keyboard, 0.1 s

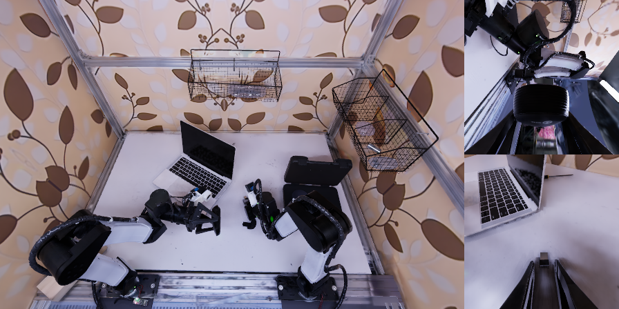R 62 872 458, -41 54 73, 87 0 49, 27. L -61 697 286, 97 1 -22, 2 -100 2, 57. Camera 888, -1 77 63, 100 1 0

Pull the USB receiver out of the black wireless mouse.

R> d2 r7 s2 k1 L> x41
